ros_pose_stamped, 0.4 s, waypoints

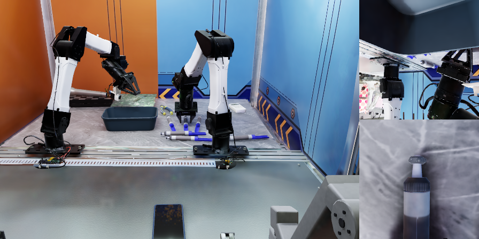R 313 -180 20, 38 0 -92, 2 -100 0, 41. L 289 44 163, -32 -70 -63, 91 -41 -1, 24. Camera -976 -165 491, 94 1 -34, 1 -100 0
right_pose: {position: {x: 0.3134, y: -0.1805, z: 0.0197}, orientation: {x: -0.981, y: -0.009, z: -0.196, w: 0.000}}
right_gripper: {position: 0.0411}
left_pose: {position: {x: 0.2892, y: 0.0441, z: 0.1629}, orientation: {x: 0.756, y: 0.495, z: -0.362, w: 0.228}}
left_gripper: {position: 0.0237}

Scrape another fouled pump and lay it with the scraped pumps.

right_pose: {position: {x: 0.3128, y: -0.1804, z: 0.0166}, orientation: {x: -0.982, y: -0.007, z: -0.189, w: 0.002}}
right_gripper: {position: 0.0417}
left_pose: {position: {x: 0.2887, y: 0.0437, z: 0.1632}, orientation: {x: 0.755, y: 0.495, z: -0.365, w: 0.227}}
left_gripper: {position: 0.0000}
